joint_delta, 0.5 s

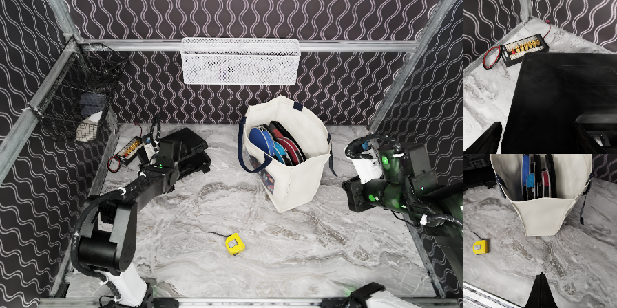R joints 22 61 89 -77 1 1, 225 -222 332, 61 22 -76, 34 -94 0, 0. L joints -11 98 60 -9 -33 -31, 444 318 126, 66 44 -61, 56 -83 0, 74. Camera -119 61 888, 62 -1 -78, 0 -100 1

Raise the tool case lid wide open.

R500500500500500500501 L526513655289564493514
